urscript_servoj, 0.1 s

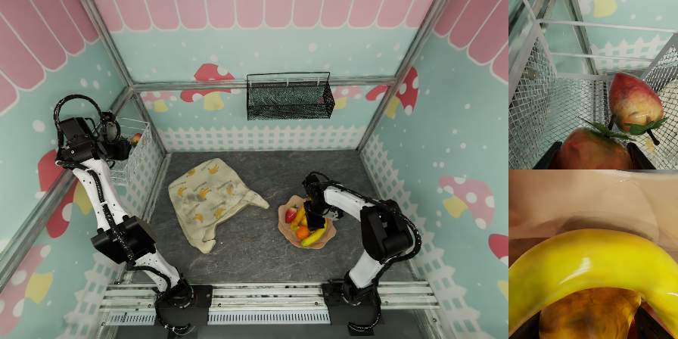R joints 19 99 63 -53 -3 110, 275 -200 45, -2 4 -100, -100 1 2, 73. L joints 35 104 123 -58 21 30, 423 525 375, 80 12 -59, 1 -98 -20, 52. Camera -128 43 903, 63 0 -77, -1 -100 -1
servoj([0.3288, 1.7285, 1.0927, -0.9268, -0.0573, 1.9125]) # right
rq_move(58) # right
servoj([0.6032, 1.8124, 2.1547, -1.0114, 0.3638, 0.5320]) # left
rq_move(113) # left

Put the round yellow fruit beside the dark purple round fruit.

servoj([0.3288, 1.7067, 1.1564, -1.0115, -0.0558, 1.9072]) # right
rq_move(70) # right
servoj([0.5994, 1.8260, 2.1470, -0.9981, 0.3864, 0.5413]) # left
rq_move(71) # left
